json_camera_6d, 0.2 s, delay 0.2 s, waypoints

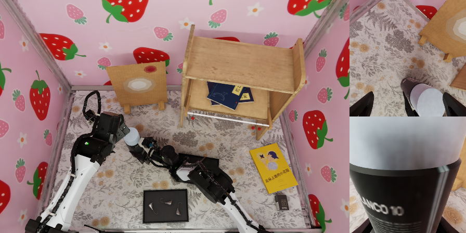R -177 134 1068, -91 -35 25, 42 -80 42, 69. L -248 62 905, -16 -14 98, 79 -62 4, 95. Camera 1085, 0 -47 -88
{"right": {"position": [-0.177, 0.134, 1.068], "rotation": [-0.052, -0.485, -0.873, 0.421, -0.803, 0.421], "gripper": 0.069}, "left": {"position": [-0.248, 0.062, 0.905], "rotation": [-0.596, -0.774, -0.213, 0.786, -0.617, 0.043], "gripper": 0.095}}

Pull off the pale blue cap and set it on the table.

{"right": {"position": [-0.181, 0.140, 1.069], "rotation": [-0.042, -0.491, -0.870, 0.406, -0.804, 0.434], "gripper": 0.054}, "left": {"position": [-0.231, 0.071, 0.899], "rotation": [-0.658, -0.732, -0.177, 0.705, -0.681, 0.197], "gripper": 0.095}}
